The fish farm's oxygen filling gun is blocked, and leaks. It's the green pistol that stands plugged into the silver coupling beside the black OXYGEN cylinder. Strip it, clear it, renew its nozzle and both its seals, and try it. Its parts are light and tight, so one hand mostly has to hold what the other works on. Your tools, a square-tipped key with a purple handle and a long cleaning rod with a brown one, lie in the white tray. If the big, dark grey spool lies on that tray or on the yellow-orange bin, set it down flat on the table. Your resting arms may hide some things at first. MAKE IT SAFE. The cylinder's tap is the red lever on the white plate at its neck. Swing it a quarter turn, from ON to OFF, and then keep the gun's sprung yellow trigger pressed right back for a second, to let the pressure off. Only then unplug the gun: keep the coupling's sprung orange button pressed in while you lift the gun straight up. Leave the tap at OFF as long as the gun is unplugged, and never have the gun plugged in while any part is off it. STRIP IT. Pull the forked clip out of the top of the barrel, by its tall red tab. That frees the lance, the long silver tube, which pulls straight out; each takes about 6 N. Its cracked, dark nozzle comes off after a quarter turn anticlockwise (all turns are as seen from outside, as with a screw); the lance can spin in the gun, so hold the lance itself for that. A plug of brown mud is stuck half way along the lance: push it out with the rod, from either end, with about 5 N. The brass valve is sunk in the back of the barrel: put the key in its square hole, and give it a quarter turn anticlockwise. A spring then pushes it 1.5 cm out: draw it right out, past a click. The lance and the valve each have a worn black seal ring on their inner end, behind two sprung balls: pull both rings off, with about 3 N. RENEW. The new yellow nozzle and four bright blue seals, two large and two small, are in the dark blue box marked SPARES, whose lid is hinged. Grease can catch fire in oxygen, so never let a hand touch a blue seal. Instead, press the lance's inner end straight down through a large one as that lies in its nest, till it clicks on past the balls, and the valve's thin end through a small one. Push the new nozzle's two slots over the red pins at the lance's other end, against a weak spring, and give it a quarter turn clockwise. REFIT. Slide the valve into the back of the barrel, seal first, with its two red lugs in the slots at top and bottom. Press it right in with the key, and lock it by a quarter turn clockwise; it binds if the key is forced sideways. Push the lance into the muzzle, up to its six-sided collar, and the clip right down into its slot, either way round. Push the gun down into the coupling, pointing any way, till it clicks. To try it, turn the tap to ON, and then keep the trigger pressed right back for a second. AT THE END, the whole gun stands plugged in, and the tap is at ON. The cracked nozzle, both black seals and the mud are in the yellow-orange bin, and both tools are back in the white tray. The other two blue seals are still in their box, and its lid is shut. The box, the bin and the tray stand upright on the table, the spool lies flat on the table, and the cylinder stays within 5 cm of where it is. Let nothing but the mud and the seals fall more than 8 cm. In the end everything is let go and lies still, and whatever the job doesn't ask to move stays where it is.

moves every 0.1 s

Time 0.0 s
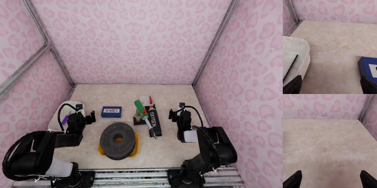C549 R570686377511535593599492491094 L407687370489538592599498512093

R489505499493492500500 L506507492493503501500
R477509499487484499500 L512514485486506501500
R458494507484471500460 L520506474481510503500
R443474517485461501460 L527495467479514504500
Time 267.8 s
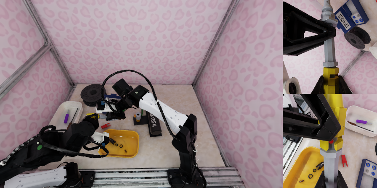C549 R457645333429569483468491594017 L445631330507540591431568475022

L496501499500499501514
L493502499500497502514
L488502494499495502512
L486499490500493500500
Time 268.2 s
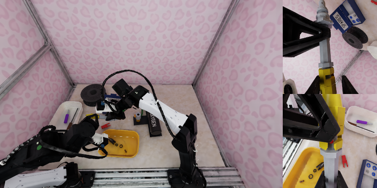C549 R457645332429568482467491594017 L444632328506543590430566473035

R500499502 L484495480497494496513
R499499503 L481493472494494491513
R498494506502500504490 L478486477488486473507
R496489509504499508490 L475483485483477457500
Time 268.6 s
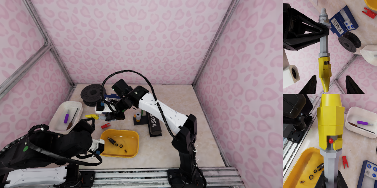C549 R456644332429568482467490594017 L441629320509550586440572465047

R505484517508499516490 L485481494478467445500
R514480523512500523490 L502481495475463438500
R538482530514502528490 L526482498474461435500
R552479537517504533490 L541486502472459435500
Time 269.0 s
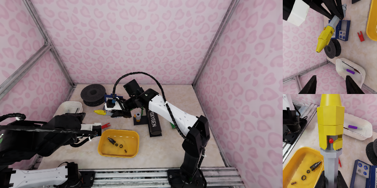C549 R466644339417555488473480594017 L440621319512562578505578437047

R551486534514505528490 L554488508471457433500
R542493529511505522490 L559486513472455430500
R520499517507502512490 L560487516471453431500
R506507506502501504490 L560488520470453431500
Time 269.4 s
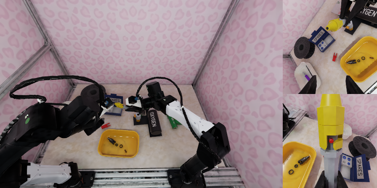C549 R481643348408539499486469594017 L457620324519574565570536439047

R499505502 L554490525470452433500
R498505501 L550494528469452435500
R499506500 L540498530472456444500
R499506500 L532499530476461452500
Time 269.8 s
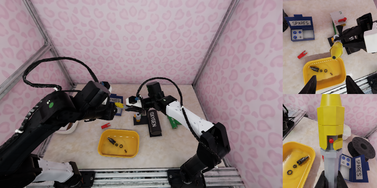C549 R481643348408539499486468594017 L468623332529579554596477481047

R499506500 L519496522487474468500
R499504500 L509493515496486482500
R499503500 L505492509501494490500
R499503500 L505493507503497494500
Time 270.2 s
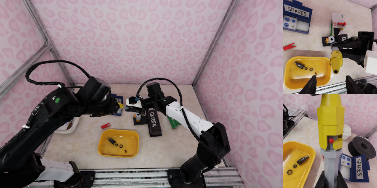C549 R481644348408539499486468594017 L469624335533579552592461501047

R499502500 L505493507504499495500
R499502500 L505493507504499496500
L505493507504500496500
L505493507504500496500
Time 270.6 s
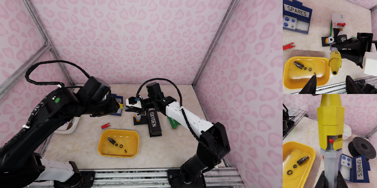C549 R481644348408539499486468594017 L470623335533578552592460502047

L505494506504500496500
L503495504503500498500
L501497502
L500496500
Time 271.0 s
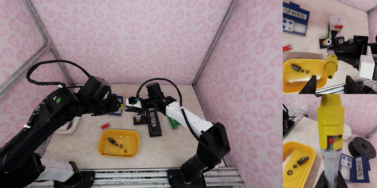C549 R481644348408539499486469594017 L471622337535577554591458501047

L499497500
L498498499
L498498499
hold
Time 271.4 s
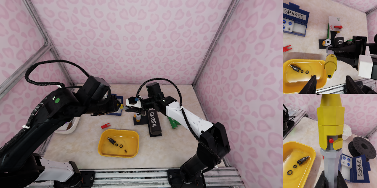C549 R481644348408539499486469594017 L471622336536576554590457501047

hold
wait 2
L506502508506506501500
L513503516511511503500
L515511520509509502500
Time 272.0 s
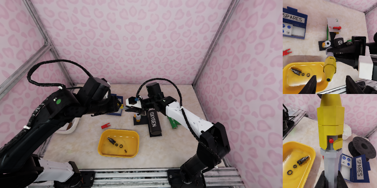C549 R481644348408539499486469594017 L472623338537574556591459494047

L515517520505504500500
L511516514501502500500
L507514508499501500500
L505508505
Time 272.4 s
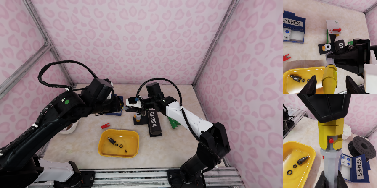C549 R481644348408539500486468594017 L473627342537573558592461491047

L504509503
L504508501
L504506501
L504505501498501500460
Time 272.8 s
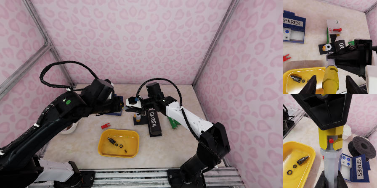C549 R481644348408539500486468594017 L474627342536573558592461492037

L504505501498501500460
L504505501498501500474
L503505501498501500480
L503505501498501500480
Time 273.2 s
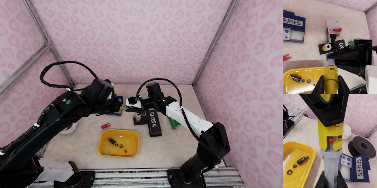C549 R481645348408539500486469594017 L474628342537573557592461492022

L503504501498501500480
L503504501
L502503500
R499498499 L502502500
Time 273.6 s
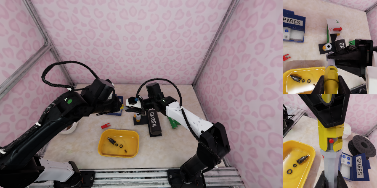C549 R481645348408540500487469594017 L474629343536574556592461492022

R499497499 L502501499
R499497499 L502501500
R499497499
R499497500
R499497500
R499497500
R499497499
R499496499
R499496499
R499496499
R499496499 L500499499501499500490
R499495499 L499500499
R498494498501498502490 L499500499501499502490
R498492498501498502490 L500501499501500503490
R497492498501498503490 L503499498504505503490
R497491498502498503490 L505498499506509504490
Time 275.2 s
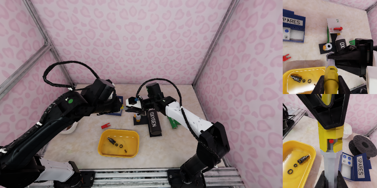C549 R481645348408540500486470594017 L474629343536574556592463490022

R497491498502498503490 L506497499510517506490
R497491498502498503490 L506497499513523508490
R497491497502498502490 L506497498515527509490
R497491498502498502490 L505498498515529510490
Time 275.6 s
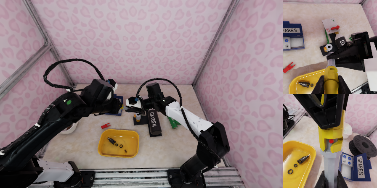C549 R481645348408540499486470594017 L474629343541572556591473469022

R497491498502498502490 L505499497516530510490
R497492498502498502490 L506500497516532511490
R498494497 L505502495516533512490
R498495497 L505505495515533513490
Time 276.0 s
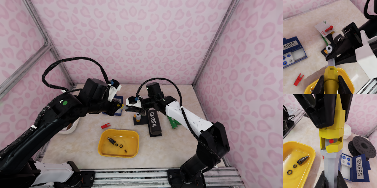C549 R481644348408539499486469594017 L474628343549569553580488441022

R499496498 L504506494515534513490
R499497498 L503506494515534513490
R499497498 L502508493514533514490
R499497498 L502509492514533514490
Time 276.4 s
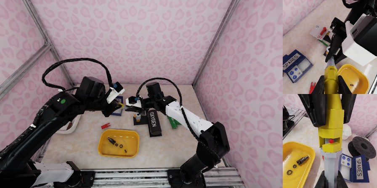C549 R481644348408539499486469594017 L474627343557568547559507419022

R499498498 L502510492513533514490
R499498499 L501511493512532514490
R499499499 L501511493511531514490
L500510493511530513490
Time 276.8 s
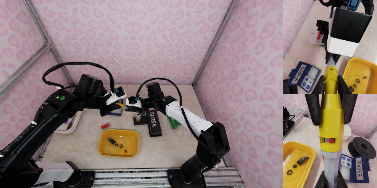C549 R481644348408539499486468594017 L474627342562568540531525408022

R500500499500500500490 L500509494509525511490
R500500500 L500508495507521510490
R501501500499501499490 L500506498505513507490
R501503501 L499504501503506505490
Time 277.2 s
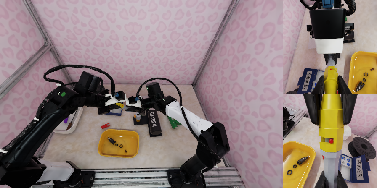C549 R481644348408539499486468594017 L474627342564569534513535407022

R501503501 L498504501501502503490
R501503501 L498504501
R501503501 L499504501
R501503501 L499504501
R501503501 L499504501
R501503501 L498504501
